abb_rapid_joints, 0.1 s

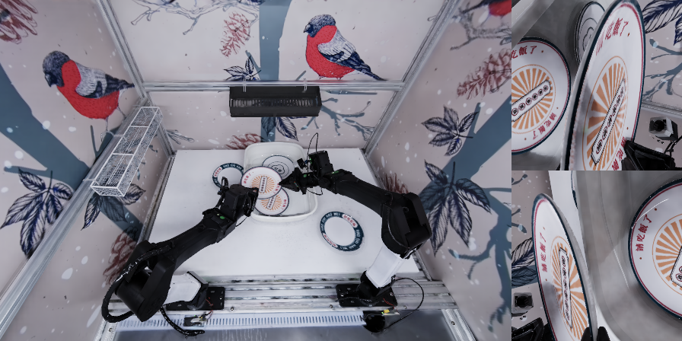R joints 23 101 73 -16 -40 55, 381 -23 174, 24 81 -53, -12 -52 -85, 4. L joints -33 73 38 9 -2 -92, 334 90 176, 77 -45 -45, 39 -23 89, 33. Camera -132 99 868, 65 -2 -76, -2 -100 0
T_ROB_R: MoveAbsJ [23.1,101.5,72.8,-15.6,-40.0,54.6], vmax, fine, tool0;
T_ROB_R: g_MoveTo 4.1;
T_ROB_L: MoveAbsJ [-33.0,72.8,38.3,8.7,-2.4,-91.7], vmax, fine, tool0;
T_ROB_L: g_MoveTo 32.6;

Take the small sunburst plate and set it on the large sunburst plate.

T_ROB_R: MoveAbsJ [22.5,101.0,72.6,-15.1,-39.9,53.6], vmax, fine, tool0;
T_ROB_R: g_MoveTo 0.0;
T_ROB_L: MoveAbsJ [-32.0,71.5,38.0,6.5,-1.6,-91.5], vmax, fine, tool0;
T_ROB_L: g_MoveTo 33.8;
